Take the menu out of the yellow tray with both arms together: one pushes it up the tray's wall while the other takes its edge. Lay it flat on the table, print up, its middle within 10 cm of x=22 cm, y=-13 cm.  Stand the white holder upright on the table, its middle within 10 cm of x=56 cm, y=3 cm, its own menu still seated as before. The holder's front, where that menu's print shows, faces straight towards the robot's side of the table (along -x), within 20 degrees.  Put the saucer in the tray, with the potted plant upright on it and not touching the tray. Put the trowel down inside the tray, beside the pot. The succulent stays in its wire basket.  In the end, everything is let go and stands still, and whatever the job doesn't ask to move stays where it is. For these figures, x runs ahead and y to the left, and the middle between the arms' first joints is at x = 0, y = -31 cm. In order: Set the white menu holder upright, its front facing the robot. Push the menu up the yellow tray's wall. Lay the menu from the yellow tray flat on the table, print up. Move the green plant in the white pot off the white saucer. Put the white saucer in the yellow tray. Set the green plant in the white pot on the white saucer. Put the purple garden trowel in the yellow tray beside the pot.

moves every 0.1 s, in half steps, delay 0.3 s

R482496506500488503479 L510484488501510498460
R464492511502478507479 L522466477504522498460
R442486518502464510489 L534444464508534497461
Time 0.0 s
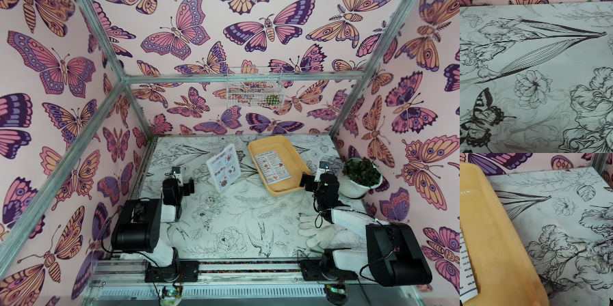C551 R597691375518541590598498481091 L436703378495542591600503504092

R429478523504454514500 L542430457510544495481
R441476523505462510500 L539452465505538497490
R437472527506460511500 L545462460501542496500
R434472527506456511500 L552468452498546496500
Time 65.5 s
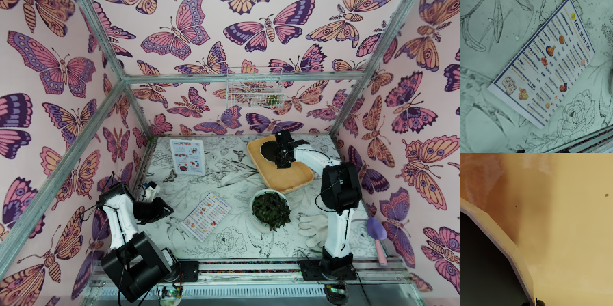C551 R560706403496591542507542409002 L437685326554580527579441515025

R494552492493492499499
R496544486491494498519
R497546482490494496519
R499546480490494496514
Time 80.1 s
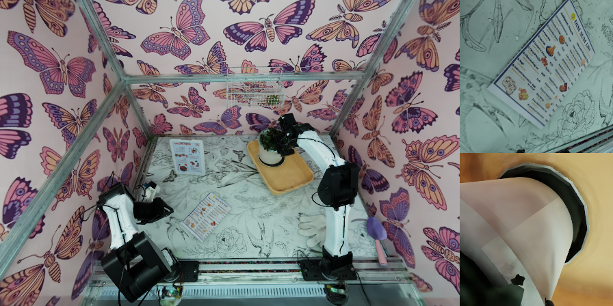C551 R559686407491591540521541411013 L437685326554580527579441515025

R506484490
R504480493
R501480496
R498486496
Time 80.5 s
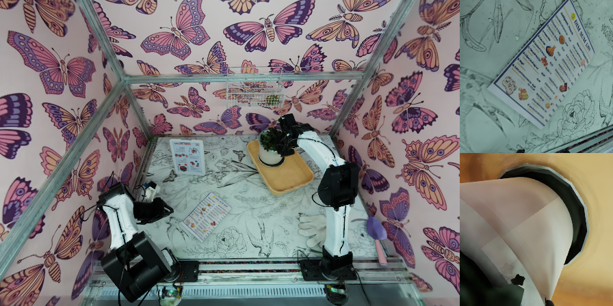C551 R559687407492591540521540411013 L437685326554580527579441515025

R498496496
R497506497
R497510497
R497510497
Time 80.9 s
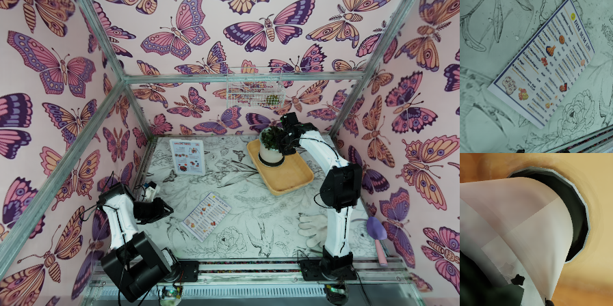C551 R560683407491590542520543412013 L437685326554580527579441515025

R500510497
R498510499
R498510499
R500510500
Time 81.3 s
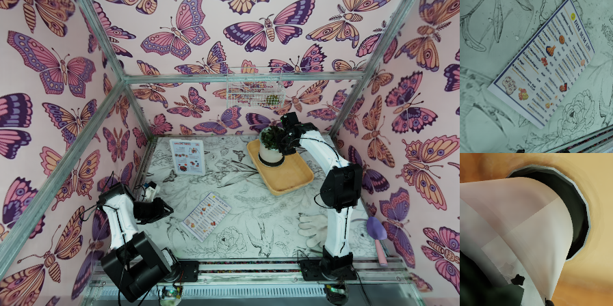C551 R560683406490590542520543412013 L437685326554580527579441515025

R500508500
R500508500
R505512497
R511516491
R512522492
R511516494
R507502504507500501490
R503506505507500501490
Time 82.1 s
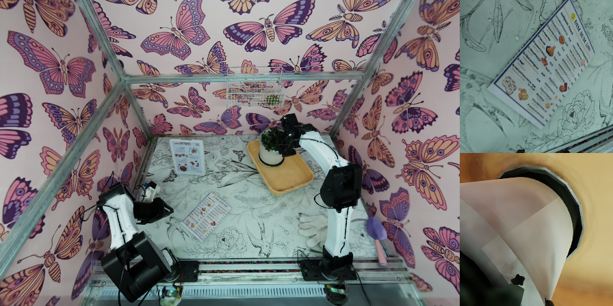C551 R561688404491592538520539410013 L437685326554580527579441515025

R503504503
R503504503
R503502500503498500520
R503502500501498498520
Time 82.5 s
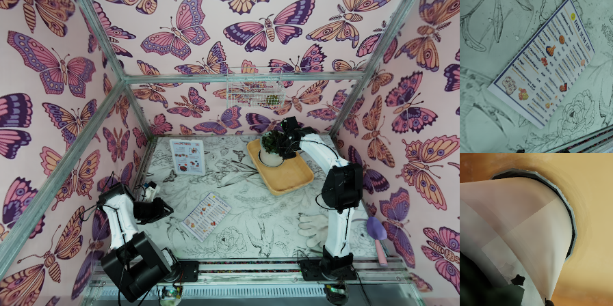C551 R561689405491591540520541411013 L437685326554580527579441515025

R504506495498498499517
R509528481487498497500
R508540478484498494500
R508540478484498494500
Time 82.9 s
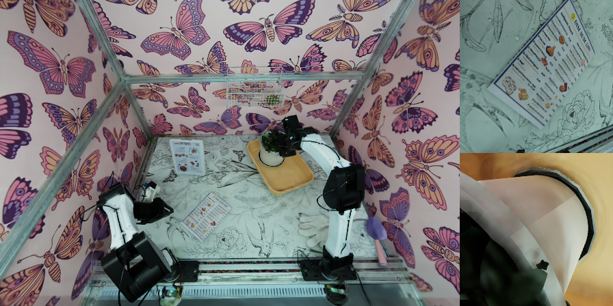C551 R560684408489587547518549415032 L437685326554580527579441515025

R510510467485498495500
R511476460488500495500
R523444440488496495508
R530412426491492495508
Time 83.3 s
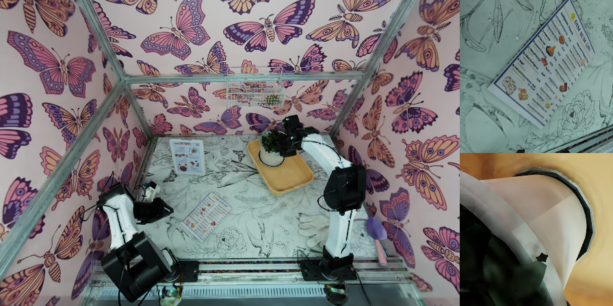C551 R561685407489588546519547414032 L437685326554580527579441515025

R545424417494486492505
R553458411492482491500
R557502404486478488500
R540530423482480490500
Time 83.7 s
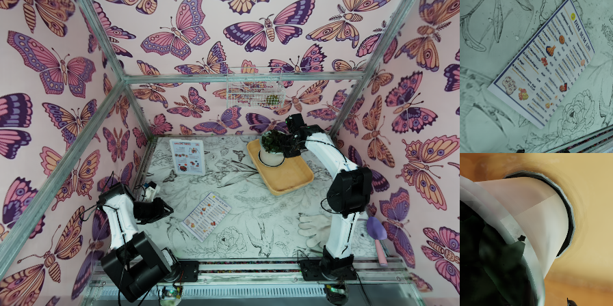C551 R565675400490589544522546414040 L437685326554580527579441515025

R535536430485478490500
R535530430488476490500
R545524417489474491500
R534508439495480493500
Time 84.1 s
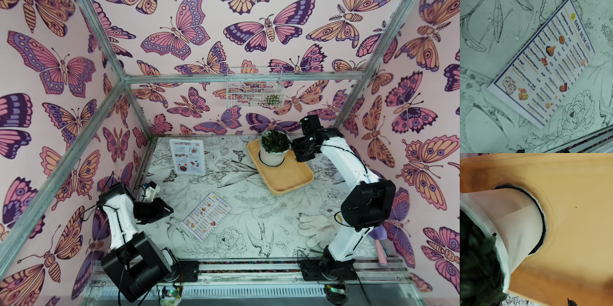C551 R574674389491590542531542415040 L437685326554580527579441515025

R534508442495478493500
R534516437494476492500
R543526423489474491500
R534518439491480492500
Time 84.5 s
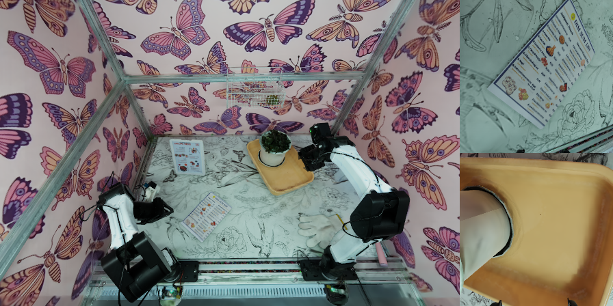C551 R581676379491591540540540417040 L437685326554580527579441515025

R531514440492478493500
R532520433490474494500
R544528416487472491500
R532520433488478492500
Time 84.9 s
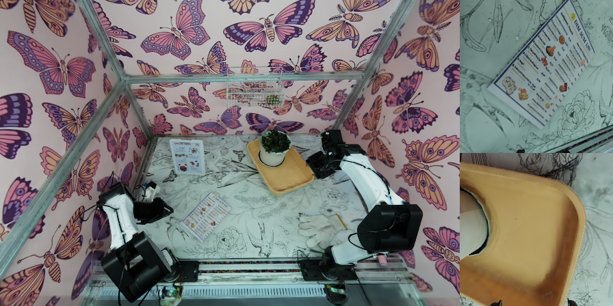C551 R589677371493592539549537421040 L437685326554580527579441515025

R528520431488476492500
R532522427487474494500
R541528413485472493500
R530522428485478495500
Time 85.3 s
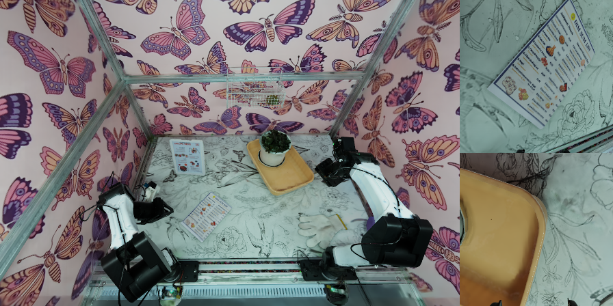C551 R596679362494593537557534425040 L437685326554580527579441515025

R525522429487474497500
R525524426487472497500
R534530413485472495500
R522522429486476498500
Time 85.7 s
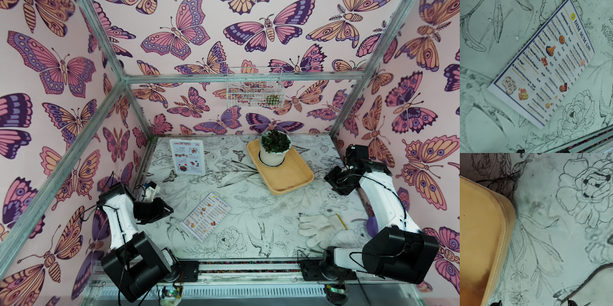C551 R604680353496593535565529430040 L437685326554580527579441515025

R519520432486474498500
R523524427486472498500
R532528414486470498500
R516522429487474499500
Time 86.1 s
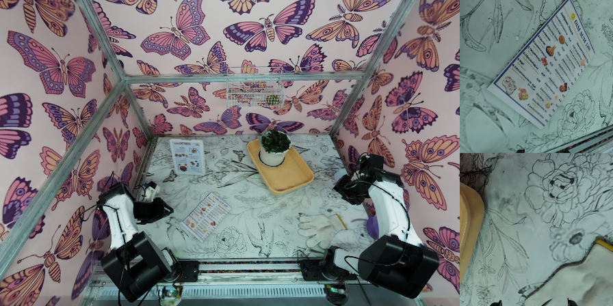C551 R612682344498594533572524435040 L437685326554580527579441515025

R512520434489470501508
R515524431487468502508
R527526417487470502500
R511522435489472504500
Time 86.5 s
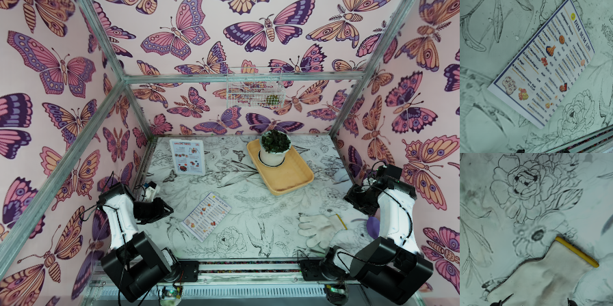C551 R619684334501595531578518441044 L437685326554580527579441515025

R507520440489468504500
R510520437492466503500
R522524423490468505500
R506522441492472506500
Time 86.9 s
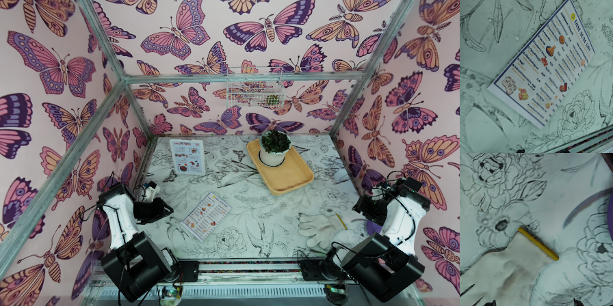C551 R627686324503596527584513447048 L437685326554580527579441515025

R503522447493468508500
R508526446492468509500
R521528430492470509500
R506526450494472510500
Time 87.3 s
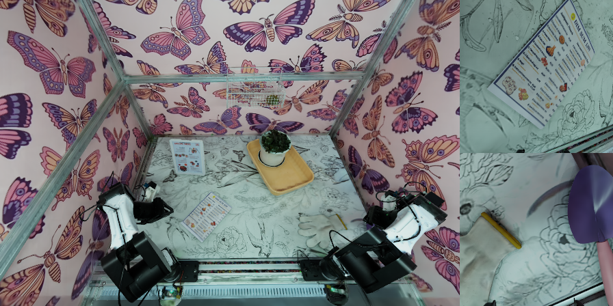C551 R635688314506597525589506455048 L437685326554580527579441515025

R508522454495470509500
R512520455498468506500
R521520449498472506500
R521516457499474504500
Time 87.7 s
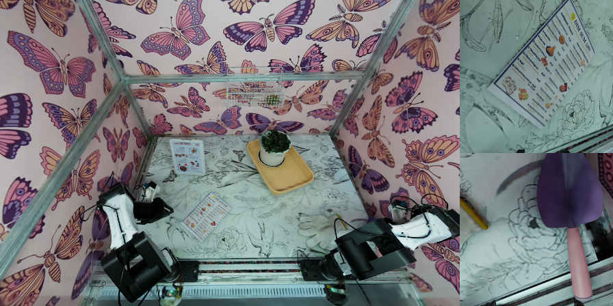C551 R641690304506597522593502463048 L437685326554580527579441515025

R516510469499474504500
R514504478500478503500
R509504481500482506500
R503504484500486506500
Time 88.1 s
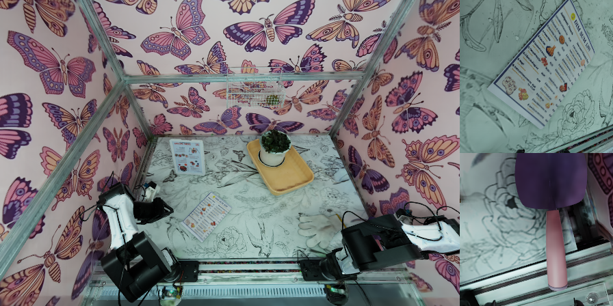C551 R646693295506598520596500471048 L437685326554580527579441515025

R501506487501488508500
R498506490501490508500
R499506492502492510500
R499504492502492510500
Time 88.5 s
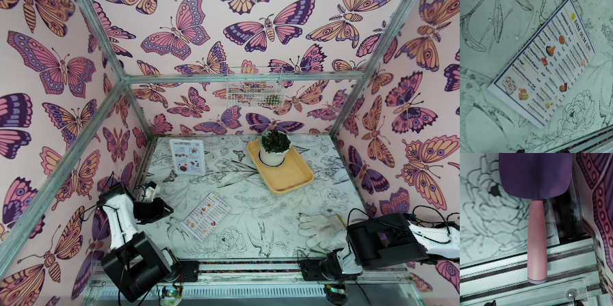C551 R649694292508598520597497478048 L437685326554580527579441515025

R502504491501494508500
R504504495502496507500
R506504500503498505500
R507504501503500505500
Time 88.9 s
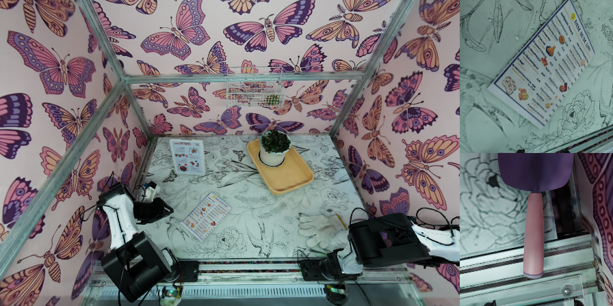C551 R649694290506598520598498482048 L437685326554580527579441515025

R507504501503500505500
R507504504503502505500
R507504504503502505500
R510504504
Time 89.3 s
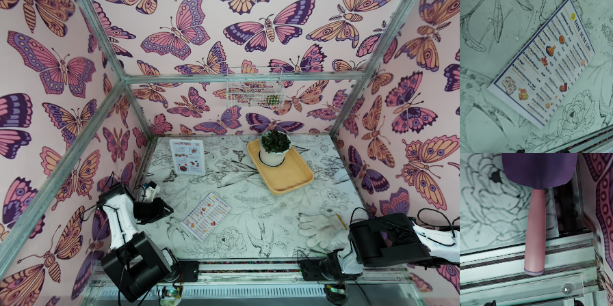C551 R649694289505598519599498483048 L437685326554580527579441515025

R511504502
R513504503
R516502503
R516504503
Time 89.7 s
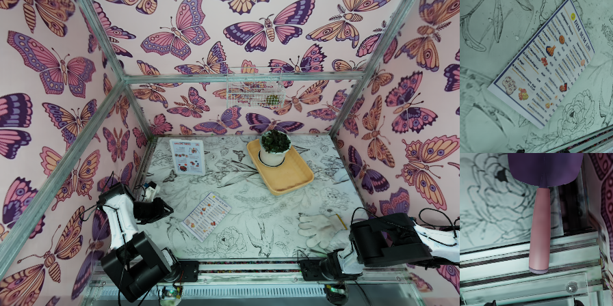C551 R648694289502598520599501483048 L437685326554580527579441515025

R517504502
R516504500
R517504499
R517504499
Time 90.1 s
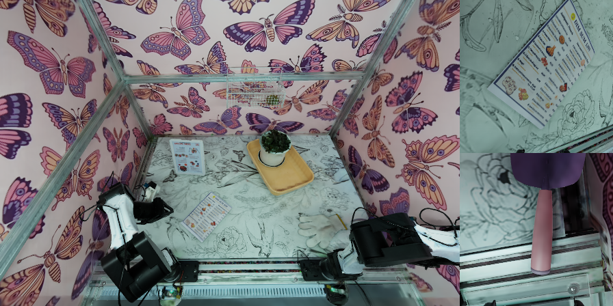C551 R648693290502598521599501483048 L437685326554580527579441515025

R518528516498504487500
R519554533496508480500
R519556533496508480500
R515564532494508482500
R500500500500500500500
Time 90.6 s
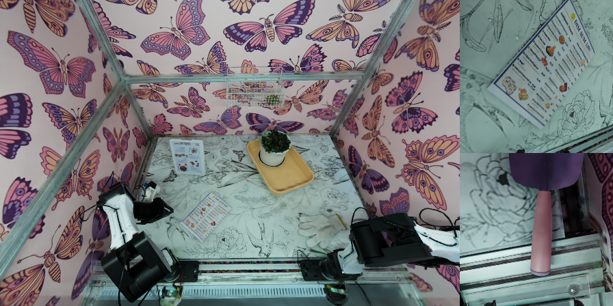C551 R648695290504598521598500481048 L437685326554580527579441515025

R500500500500500500500
R503500503
R502500501
R499500502
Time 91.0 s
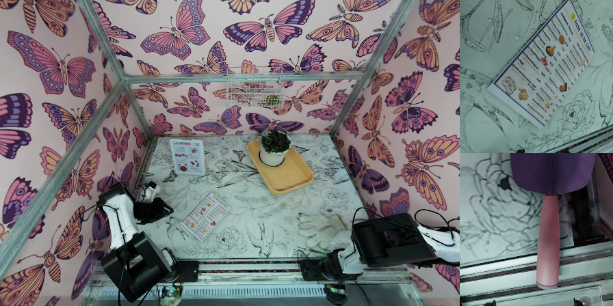C551 R647698291500598522598505479048 L437685326554580527579441515025

R497498503
R495498503
R494490500
R498498506496500486500
R499508510494500476500
R503516515491502468500
R493516518489502467500
R480520514488502477500
R468530507489504488500
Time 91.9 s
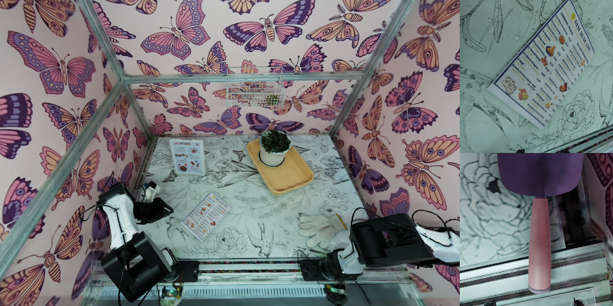C551 R651701292510597521597495478048 L437685326554580527579441515025

R465542501490504499500
R462550498492504506500
R458548493492502509500
R453546493492502512500
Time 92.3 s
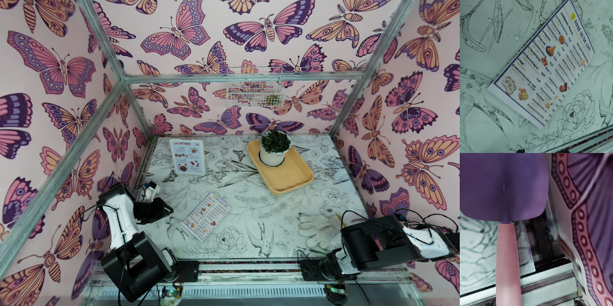C551 R655704296526595520595478478048 L437685326554580527579441515025

R448540492493500515500
R446536492493500515500
R443536493493498515500
R438538492491498516500
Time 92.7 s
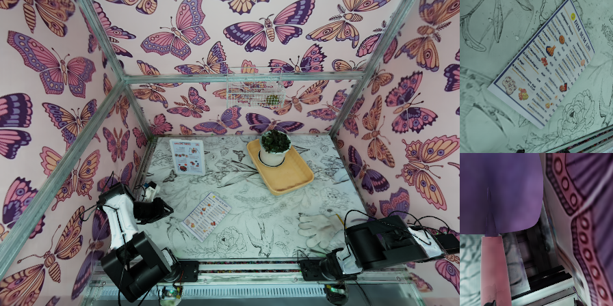C551 R658711296529594519594476477048 L437685326554580527579441515025

R438530492491498516500
R436522492491498519500
R433516492491498519460
R434512493491498519460
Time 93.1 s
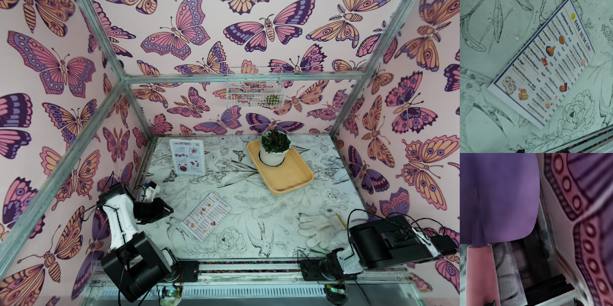C551 R659714296530593519594475476048 L437685326554580527579441515025

R433512492491498519473
R433514492493498520495
R437510490494500519500
R450502491494500516500
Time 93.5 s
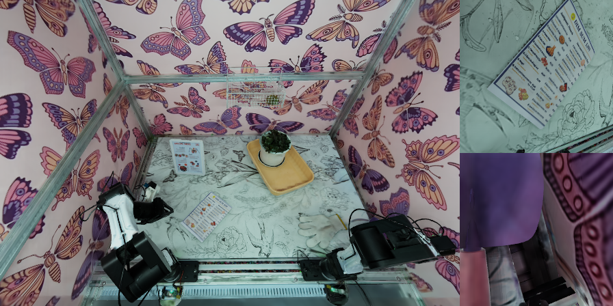C551 R658715296530594519594475477000 L437685326554580527579441515025

R460502494495500515500
R466480497498500514500
R471454496498500511500
R476412500499500507500
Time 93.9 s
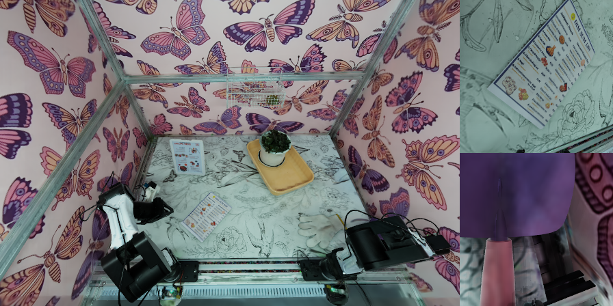C551 R654715296527595517595477478000 L437685326554580527579441515025

R482380506
R476382506
R463398503499502510500
R462444498498502514500
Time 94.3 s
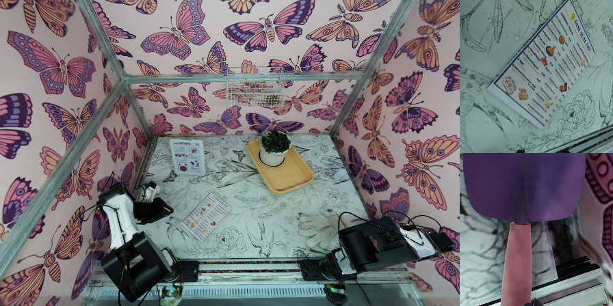C551 R651705296526595516595478478000 L437685326554580527579441515025

R469476497498502514500
R479496497498502511500
R489496498499500507500
R497494500
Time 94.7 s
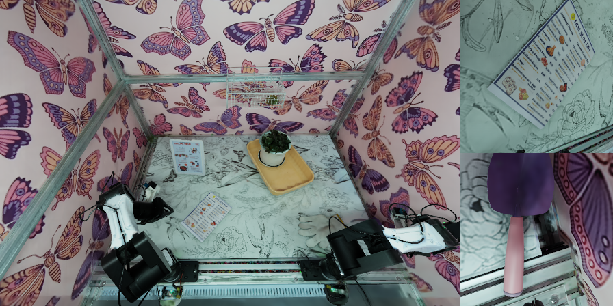C551 R648692296525595516595479478000 L437685326554580527579441515025

R500492500
R503492500
R504494501
hold
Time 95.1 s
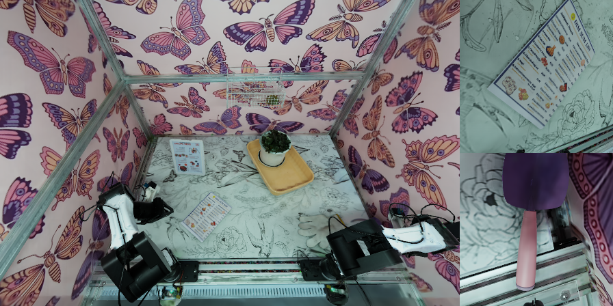C551 R647693296522596516596482478000 L437685326554580527579441515025

hold
hold
hold
hold
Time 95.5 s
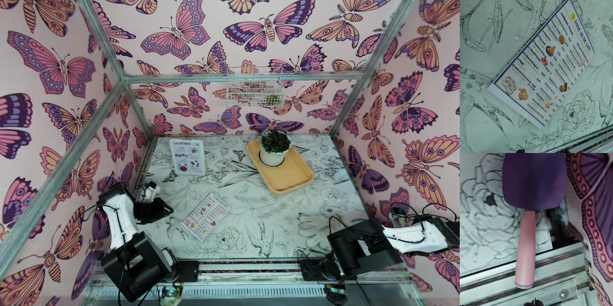C551 R647692296522596515596482478000 L437685326554580527579441515025

R503522500502504504540
R506546500503508508540
R508566499505510512533
R504580498507514514509
R506576500506514508505
R506570502507512504500
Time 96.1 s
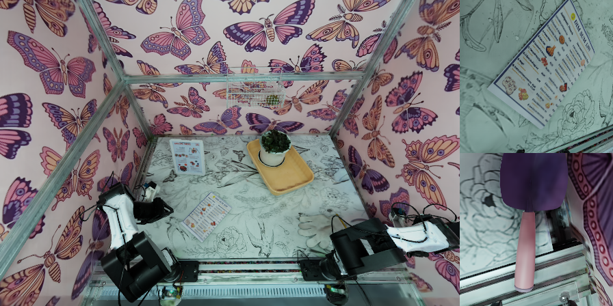C551 R648696296519597515596485477044 L437685326554580527579441515025

R507564504506508500500
R506560502504506498500
R504544501504504498500
R504538501
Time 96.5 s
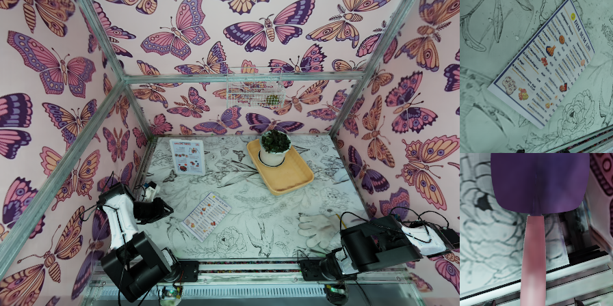C551 R648707296514598516596491472048 L437685326554580527579441515025

R503534503
R497530500
R494530500
R494528500
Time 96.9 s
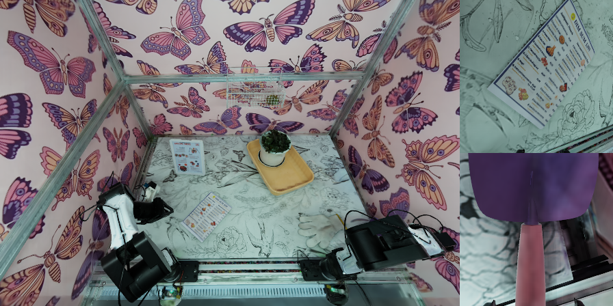C551 R649712296515597517595490471048 L437685326554580527579441515025

R492530501
R490532499
R490530499
R492530501
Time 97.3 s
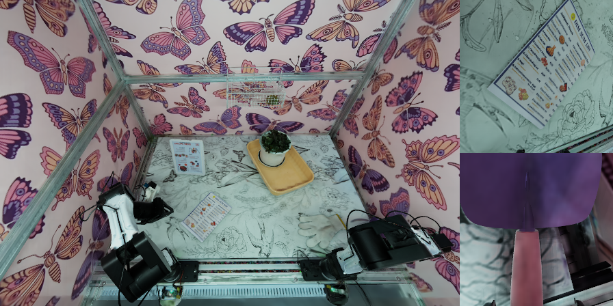C551 R650715296516597517595490471048 L437685326554580527579441515025

R492524501
R492518501
R490514499
R487514499
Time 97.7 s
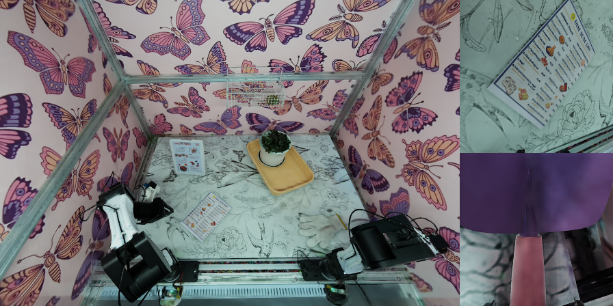C551 R650718296516597517595490471049 L437685326554580527579441515025

R487514499
R486514498
R487512499
R494506500
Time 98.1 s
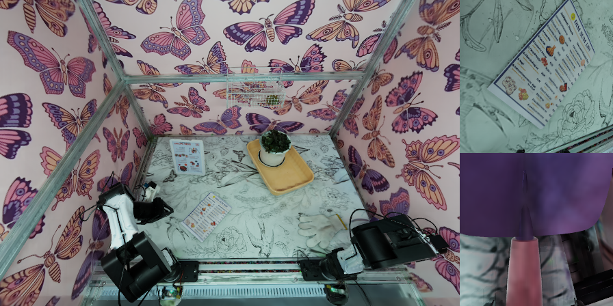C551 R650718296516597517595489471049 L437685326554580527579441515025

hold
hold
R497502500500502500460
R497502500500500500460
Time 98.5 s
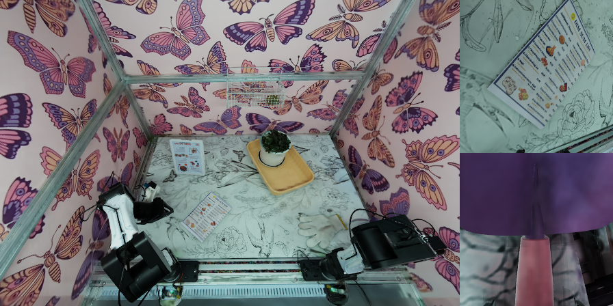C551 R649719296515597517595490470049 L437685326554580527579441515025

R498500499500500500472
R498500499499500502480
R498500499499500502480
R498500499499500502480
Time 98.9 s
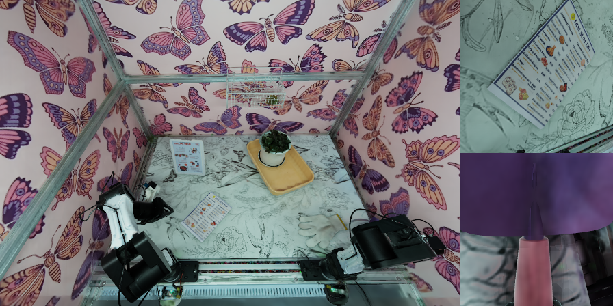C551 R649720296515597518595491470021 L437685326554580527579441515025

R498472499
R497444500
R492402503
R492370506500500494490
R482368506
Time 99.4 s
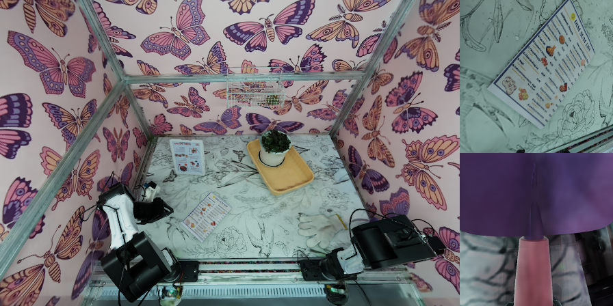C551 R647719296512598517595493470021 L437685326554580527579441515025

R468384507
R466432502496500507490
R473466500496500507490
R484486497498500506490
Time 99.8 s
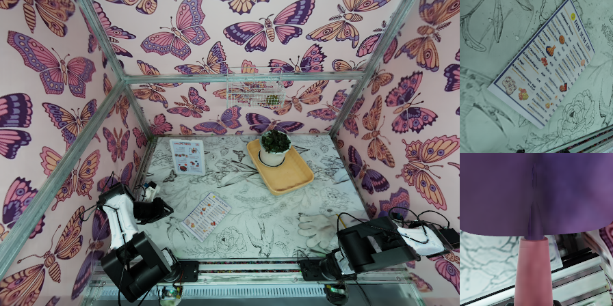C551 R648699297519597518594488469021 L437685326554580527579441515025

R494486498
R501484498
R506484500
R508484499500500494490
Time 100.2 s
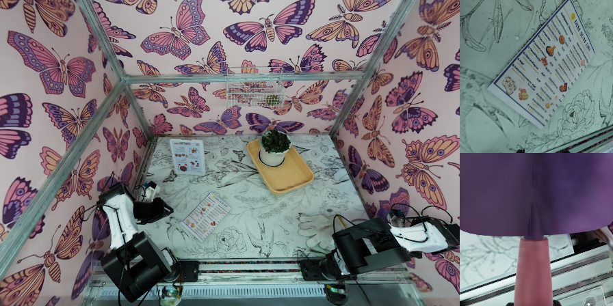C551 R644697297513598518595493469021 L437685326554580527579441515025

R508488499500500494490
R506492500
R503496500
hold
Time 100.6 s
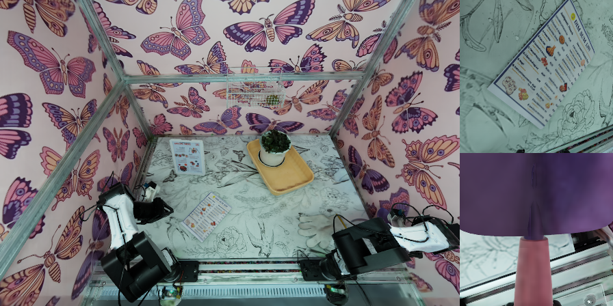C551 R644695297514597518595492469021 L437685326554580527579441515025

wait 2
R487498518498488499490
R473498537498476499490
R456498557500464500490
R446502562500458503490
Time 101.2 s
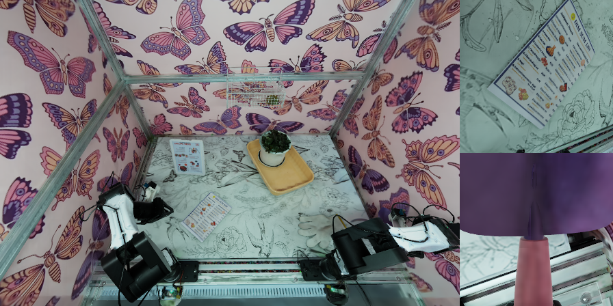C551 R644695298515597517595491470021 L437685326554580527579441515025

R458508543499470504490
R455512543498470506490
R450512549498466506490
R455512540499470504490
